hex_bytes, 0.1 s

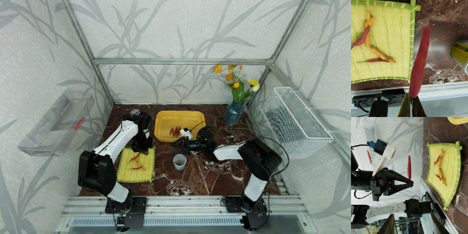R -8 702 379, -99 13 -1, 13 99 -3, 43. L -152 715 350, 12 98 -13, 99 -12 5, 3. Camera 868, 0 76 64, 100 0 0

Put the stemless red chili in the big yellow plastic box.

80080080080080080089381A8177F57E07EC811FFF
